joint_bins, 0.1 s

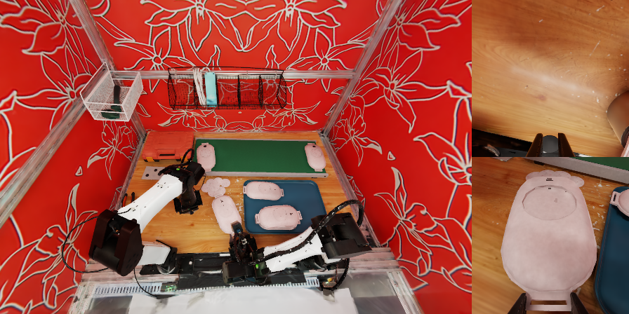R joints 99 101 49 -20 57 67, 88 36 62, 79 30 -53, 37 -93 3, 37. L joints -24 76 55 -71 0 -43, 181 220 97, -3 1 -100, 31 -95 -2, 16. Camera -150 61 856, 63 -4 -78, -3 -100 2

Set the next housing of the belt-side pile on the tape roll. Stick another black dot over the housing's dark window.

128 129 128 129 128 129 68 125 127 128 127 128 125 32
